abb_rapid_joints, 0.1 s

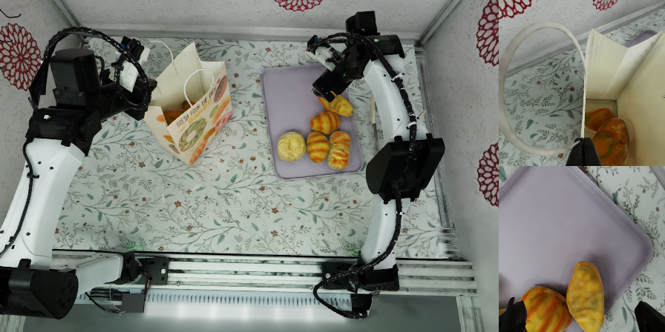R joints 6 133 128 -68 -9 -41, 518 -218 133, 31 18 -93, 75 -65 12, 92. L joints -3 82 76 -35 21 18, 401 222 275, 69 -41 -60, -52 -85 -2, 2. Camera 35 1 874, 29 0 -96, 2 -100 1
T_ROB_R: MoveAbsJ [5.9,133.2,127.9,-67.9,-9.0,-41.2], vmax, fine, tool0;
T_ROB_R: g_MoveTo 91.8;
T_ROB_L: MoveAbsJ [-2.9,82.1,76.1,-34.7,21.4,18.1], vmax, fine, tool0;
T_ROB_L: g_MoveTo 1.8;

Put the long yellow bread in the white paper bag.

T_ROB_R: MoveAbsJ [4.6,135.9,131.9,-75.3,-7.6,-44.6], vmax, fine, tool0;
T_ROB_R: g_MoveTo 92.4;
T_ROB_L: g_MoveTo 0.0;
